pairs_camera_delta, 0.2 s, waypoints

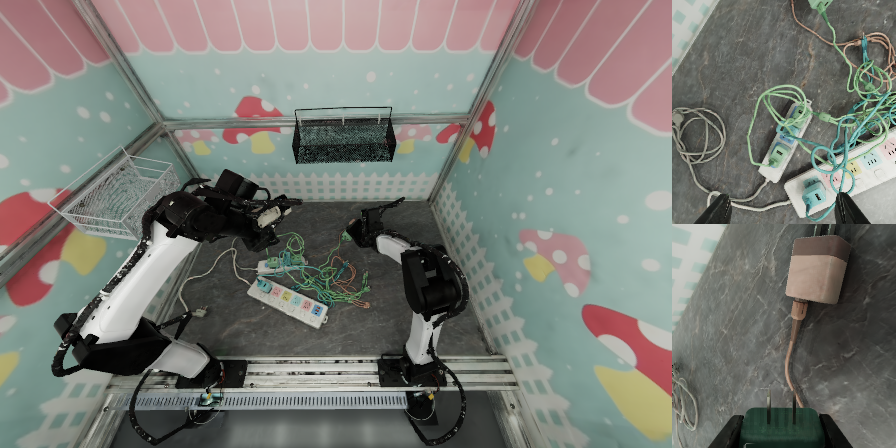R 66 32 897, -39 -5 92, 64 70 31, 40. L -190 24 600, 25 18 95, 58 76 -30, 56. Camera 795, 0 -63 -77

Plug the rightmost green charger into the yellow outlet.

R: position x=+9 y=-3 z=-30 rotation rx=-12.7 ry=-12.3 rz=+24.9 grip=-40 | L: position x=+100 y=-25 z=+35 rotation rx=+11.3 ry=+14.9 rz=+11.1 grip=+1
